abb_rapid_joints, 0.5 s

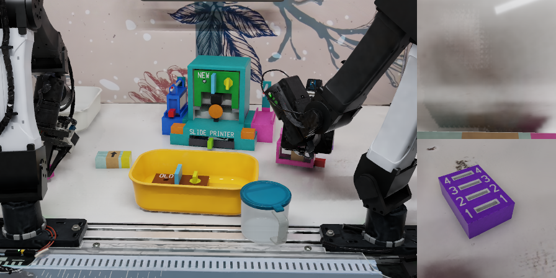R joints 42 75 18 15 53 36, 283 -229 74, 86 -30 -42, -32 -95 1, 5. L joints 6 105 63 -70 -13 27, 214 366 29, -39 17 -90, -39 -92 0, 76. Camera -704 -27 467, 93 2 -37, 3 -100 0
T_ROB_R: MoveAbsJ [41.9,74.9,17.6,14.8,52.8,35.6], vmax, fine, tool0;
T_ROB_R: g_MoveTo 5.3;
T_ROB_L: MoveAbsJ [5.9,105.4,62.9,-69.8,-12.6,27.3], vmax, fine, tool0;
T_ROB_L: g_MoveTo 75.8;

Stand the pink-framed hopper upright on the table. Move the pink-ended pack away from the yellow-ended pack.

T_ROB_R: MoveAbsJ [41.9,77.2,17.1,18.0,52.4,35.5], vmax, fine, tool0;
T_ROB_R: g_MoveTo 0.0;
T_ROB_L: MoveAbsJ [6.0,105.9,61.1,-67.3,-12.4,27.4], vmax, fine, tool0;
T_ROB_L: g_MoveTo 65.1;
